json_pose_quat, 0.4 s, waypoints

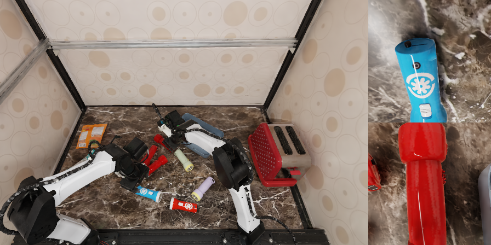R 425 2 74, 34 32 -88, 74 -67 5, 58. L 201 122 95, -2 -20 -98, 90 -43 7, 64. Camera -125 -51 885, 64 -1 -77, -2 -100 0
{"right": {"position": [0.425, 0.002, 0.074], "rotation": [0.076, -0.884, -0.401, -0.228], "gripper": 0.058}, "left": {"position": [0.201, 0.122, 0.095], "rotation": [0.078, 0.844, 0.527, -0.063], "gripper": 0.064}}

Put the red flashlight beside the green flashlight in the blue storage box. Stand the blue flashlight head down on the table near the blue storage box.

{"right": {"position": [0.452, 0.034, 0.019], "rotation": [0.083, -0.886, -0.421, -0.175]}, "left": {"position": [0.200, 0.117, 0.022], "rotation": [0.041, 0.812, 0.579, -0.061]}}
